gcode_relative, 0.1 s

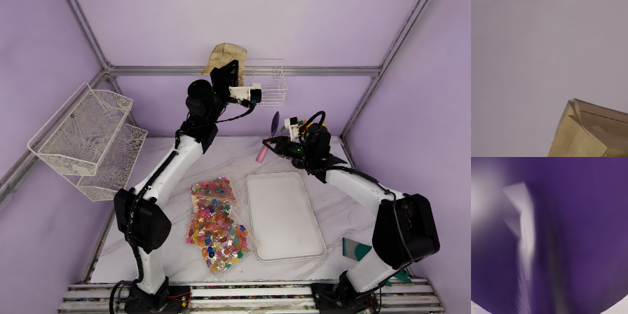R 455 -71 257, 54 81 -22, 38 -48 -79, 21. L 528 50 516, 84 -42 35, 37 -3 -93, 9. Camera -54 58 795, 64 -1 -77, -1 -100 1

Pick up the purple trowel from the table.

T1 G91 G1 X-0.3 Y0.0 Z0.7 A0.1 B0.1 C0.2 S0.0
T2 G91 G1 X8.2 Y-11.4 Z-2.9 A0.5 B0.2 C-0.5 S0.0
